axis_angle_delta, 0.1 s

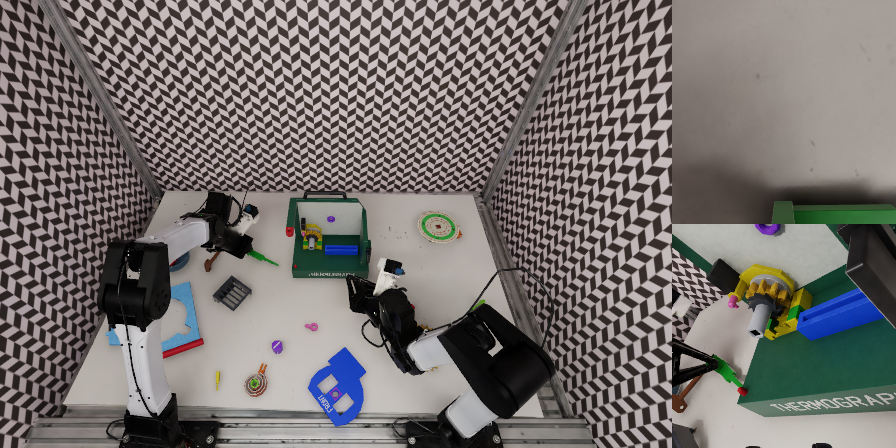R 331 -96 115, 84 49 -23, 22 -69 -69, 20. L 486 214 36, 37 -26 -89, -50 -86 4, 7. Camera -109 -52 870, 64 0 -77, 0 -100 0

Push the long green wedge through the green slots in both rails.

right position: 0.0 0.0 0.0; rotation: -0.62 0.21 -0.76 0.1; gripper: 2.0
left position: 0.5 0.4 2.6; rotation: -0.01 -0.25 0.97 15.5; gripper: 0.0
